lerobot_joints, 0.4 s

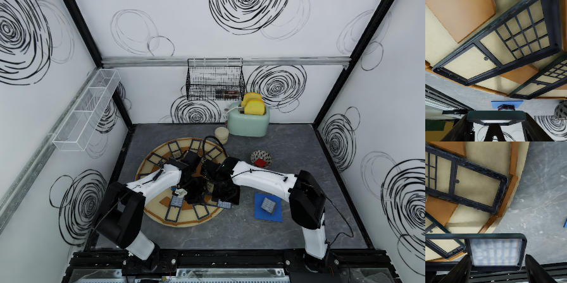R joints 57 115 94 -70 -1 66, 210 15 95, -1 0 -100, -17 -99 1, 62. L joints -29 90 56 -47 26 -110, 228 103 89, -8 -47 -88, 99 -17 0, 53. Camera -123 66 885, 64 0 -77, 0 -100 0
{"right_j1.pos": 57.0, "right_j2.pos": 115.5, "right_j3.pos": 94.2, "right_j4.pos": -69.6, "right_j5.pos": -1.1, "right_j6.pos": 65.9, "right_grip.pos": 66, "left_j1.pos": -29.3, "left_j2.pos": 90.4, "left_j3.pos": 56.5, "left_j4.pos": -47.4, "left_j5.pos": 26.5, "left_j6.pos": -109.7, "left_grip.pos": 56}

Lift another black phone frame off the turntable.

{"right_j1.pos": 56.9, "right_j2.pos": 114.8, "right_j3.pos": 97.6, "right_j4.pos": -73.6, "right_j5.pos": -0.8, "right_j6.pos": 65.3, "right_grip.pos": 66, "left_j1.pos": -29.3, "left_j2.pos": 90.4, "left_j3.pos": 56.5, "left_j4.pos": -47.4, "left_j5.pos": 26.5, "left_j6.pos": -109.7, "left_grip.pos": 45}
